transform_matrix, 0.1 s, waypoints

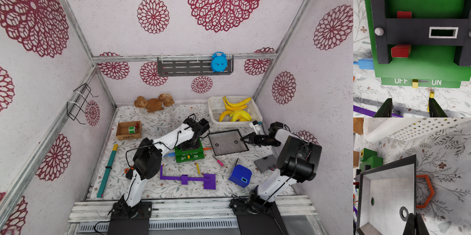R 345 -345 91, 43 63 -64, 10 -74 -66, 2. L 287 3 112, 13 8 -99, 15 -99 -6, 46. Camera -121 67 881, 64 -1 -77, -3 -100 -2
right matrix: 0.896 0.095 0.435 0.345 -0.227 -0.743 0.630 -0.345 0.383 -0.663 -0.643 0.091; gripper: 0.002
left matrix: 0.981 0.149 0.128 0.287 0.140 -0.987 0.077 0.003 0.138 -0.057 -0.989 0.112; gripper: 0.046

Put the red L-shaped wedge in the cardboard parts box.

right matrix: 0.900 0.094 0.426 0.345 -0.219 -0.747 0.628 -0.346 0.377 -0.658 -0.651 0.091; gripper: 0.000
left matrix: 0.975 0.125 0.182 0.317 0.119 -0.992 0.044 0.013 0.186 -0.021 -0.982 0.127
